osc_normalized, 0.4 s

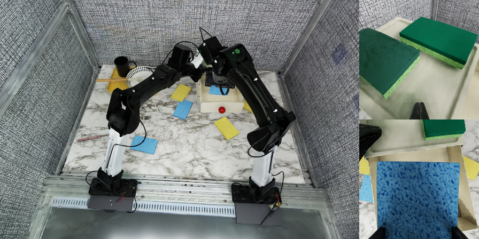R 367 -127 300, 49 -14 -86, -14 -99 8, 62. L 508 -78 238, 53 -74 -42, -82 -58 -2, 0. Camera -200 6 900, 54 3 -84, 5 -100 0

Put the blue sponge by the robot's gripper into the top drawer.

[0.084, -0.122, -0.275, 0.063, 0.139, 0.112, 0.55, 0.000, 0.000, 0.000, 0.000, 0.000, 0.000, 1.00]
